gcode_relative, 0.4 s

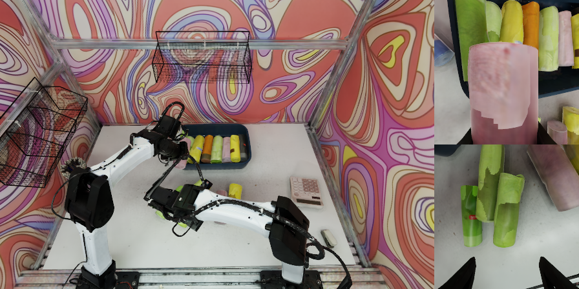R 195 37 137, 37 6 -92, -52 -81 -27, 70. L 439 81 138, 40 -26 -88, -10 -97 24, 41. Camera -119 -61 885, 63 0 -77, -1 -100 0

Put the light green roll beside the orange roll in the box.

T1 G91 G1 X-10.9 Y20.3 Z-11.6 A0.6 B-0.5 C0.0 S70.0
T2 G91 G1 X27.0 Y-5.4 Z-5.3 A-0.8 B-0.3 C1.3 S0.0
